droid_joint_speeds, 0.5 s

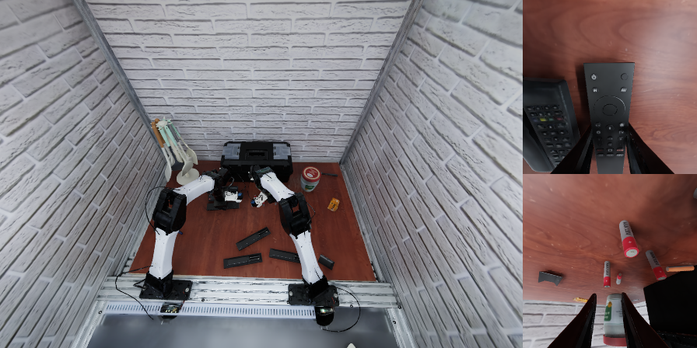R joints 29 133 115 -73 25 -87, 432 -158 68, 18 -39 -91, 91 42 0, 34. L joints -22 129 101 -60 4 60, 403 123 25, 1 -8 -100, -99 -11 0, 40. Camera -112 -102 932, 63 2 -77, 3 -100 -1

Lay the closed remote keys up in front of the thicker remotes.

[0.00, 0.01, -0.02, 0.03, 0.00, 0.00, 0.64, 0.00, 0.01, -0.01, 0.02, 0.00, -0.01, 0.68]
